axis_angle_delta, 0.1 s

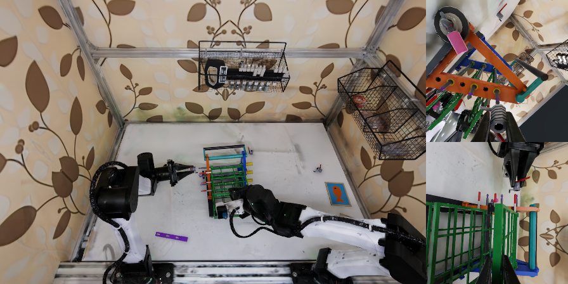R 236 -2 164, 66 55 -51, 56 9 82, 12. L 359 158 125, 24 -97 -8, 70 12 71, 16. Camera -130 63 898, 63 0 -77, 0 -100 0

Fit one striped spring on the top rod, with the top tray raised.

right position: -0.2 -0.6 1.3; rotation: -0.14 0.98 0.12 11.8; gripper: 1.1
left position: 0.0 0.0 0.0; gripper: 0.0
